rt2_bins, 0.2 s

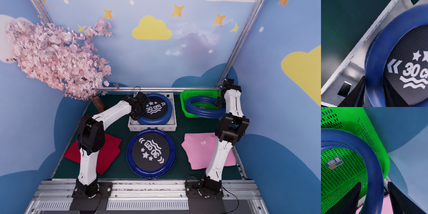R 479 -527 145, 20 -39 -90, -51 -83 24, 60. L 439 95 90, 35 4 -93, 63 -75 20, 37. Camera -53 -55 795, 63 -1 -77, 0 -100 1

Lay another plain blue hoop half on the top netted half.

0 128 128 128 128 128 128 85 128 128 128 128 128 128 205
